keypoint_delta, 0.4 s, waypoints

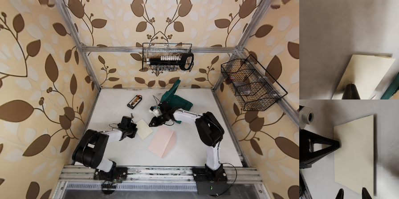R 10 829 432, -70 71 -7, 59 64 49, 23. L -103 877 423, 39 79 47, 28 -58 76, 0. Camera 893, 0 77 63, 100 0 0

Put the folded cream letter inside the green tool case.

R503528506496495498501501502 L498502499500505495499504494
